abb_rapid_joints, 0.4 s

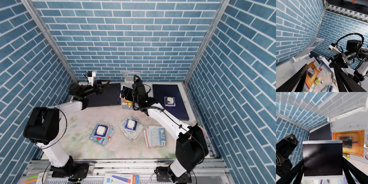R joints 34 97 78 -11 -5 44, 419 -9 241, 66 56 -50, 16 -75 -64, 87. L joints -5 109 65 66 62 -44, 453 116 303, 36 -92 18, -88 -26 40, 66. Camera -30 -91 800, 64 1 -77, 3 -100 1
T_ROB_R: MoveAbsJ [33.5,96.9,78.0,-11.0,-5.5,43.7], vmax, fine, tool0;
T_ROB_R: g_MoveTo 86.8;
T_ROB_L: MoveAbsJ [-5.0,109.4,65.3,66.4,61.9,-43.8], vmax, fine, tool0;
T_ROB_L: g_MoveTo 65.7;

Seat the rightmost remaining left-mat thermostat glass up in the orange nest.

T_ROB_R: MoveAbsJ [38.3,109.2,94.1,-30.7,18.0,37.9], vmax, fine, tool0;
T_ROB_R: g_MoveTo 46.0;
T_ROB_L: MoveAbsJ [-5.7,115.4,80.8,49.8,66.6,-17.1], vmax, fine, tool0;
T_ROB_L: g_MoveTo 66.1;
